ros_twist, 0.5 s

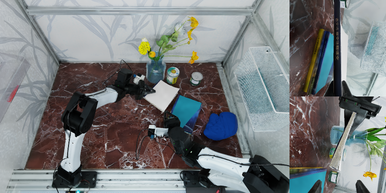R 268 -129 147, 93 24 -29, 29 4 96, 43. L 425 -67 125, 6 -95 -32, 12 -31 94, 9. Camera -92 -20 921, 52 0 -85, 0 -100 0

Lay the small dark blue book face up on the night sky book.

right_twist: {linear: {x: 0.076, y: -0.069, z: 0.026}, angular: {x: 0.67, y: 0.27, z: -0.24}}
right_gripper: {position: 0.060}
left_twist: {linear: {x: 0.003, y: -0.043, z: 0.031}, angular: {x: -0.14, y: -0.57, z: 0.14}}
left_gripper: {position: 0.000}
